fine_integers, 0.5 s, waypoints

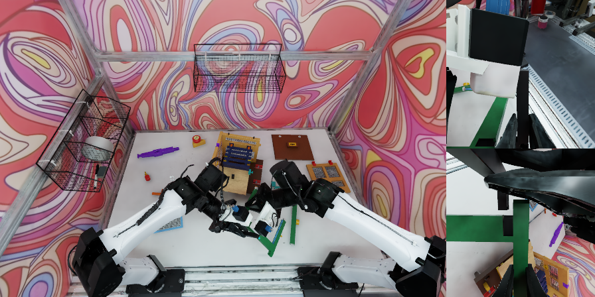R 182 -27 234, 12 70 -70, 37 62 69, 14. L 95 4 242, -43 -75 -51, -87 50 0, 12. Camera -119 63 905, 63 -1 -77, -2 -100 -1
18184,-2658,23388,-6117,-28030,-12040,1373,9454,416,24236,10860,-18711,6190,1171

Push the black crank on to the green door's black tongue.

17776,-2862,22841,-5961,-28083,-11736,0,10250,125,24731,10878,-18468,6473,0
